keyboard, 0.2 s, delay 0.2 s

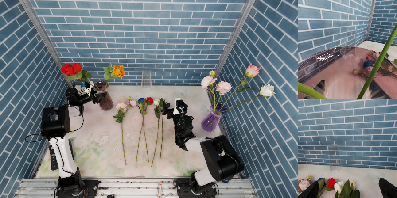R 148 675 537, -20 -9 98, 98 3 20, 92. L -300 731 673, 81 2 58, 58 -3 -81, 69. Camera 900, 1 77 64, 100 -2 0

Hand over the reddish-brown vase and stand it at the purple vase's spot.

R> d24 f4 s8 e8 L> x41
